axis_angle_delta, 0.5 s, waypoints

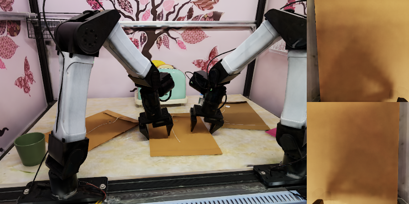R 269 -133 21, 21 15 -97, -13 -98 -18, 72. L 251 41 21, 19 -20 -96, -4 -98 19, 72. Camera -436 137 399, 93 -11 -34, -11 -99 0

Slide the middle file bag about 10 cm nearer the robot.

right position: -3.6 1.5 0.6; rotation: 0.64 0.05 0.76 7.6; gripper: 7.2
left position: -4.2 -2.2 0.7; rotation: -0.74 0.09 0.66 6.4
